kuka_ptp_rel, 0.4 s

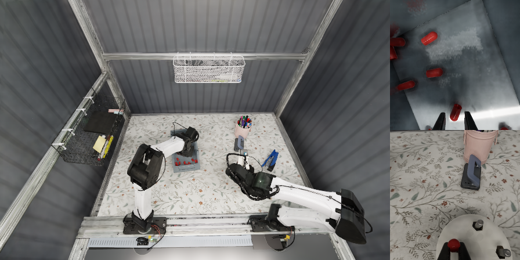R joints 57 61 39 -32 48 45, 238 -160 151, 82 -7 -57, -8 -100 1, 9. L joints -31 113 78 -39 -14 -13, 386 124 38, 35 7 -93, -24 -96 -16, 22. Camera -139 62 887, 64 0 -77, -2 -100 -1

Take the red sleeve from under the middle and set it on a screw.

R: PTP_REL {A1 -0.10, A2 0.27, A3 -1.83, A4 2.10, A5 -0.05, A6 -0.13}
R: GRIP(4.2)
L: PTP_REL {A1 0.05, A2 0.67, A3 -1.90, A4 2.53, A5 0.00, A6 0.06}
L: GRIP(21.7)
